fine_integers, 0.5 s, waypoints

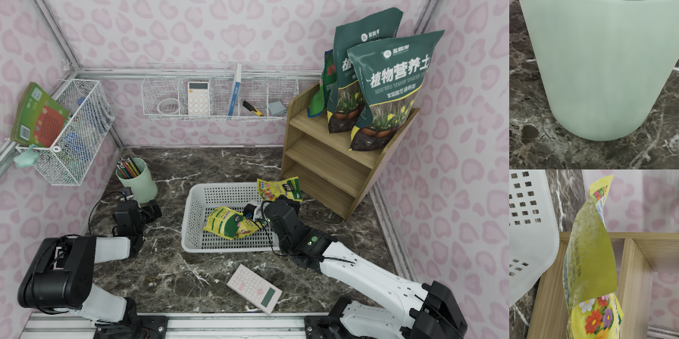R 306 -139 221, 91 2 -42, 42 -16 89, 13. L 379 365 70, 83 29 -47, 35 -93 5, 94. Camera -116 -57 883, 63 0 -77, 0 -100 0
30626,-13920,22099,16554,14362,10785,1279,37901,36463,7026,-25278,-5033,-15331,9374

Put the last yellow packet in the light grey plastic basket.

30195,-8026,19405,18151,14813,10593,0,37903,36469,7042,-25270,-5018,-15333,9373
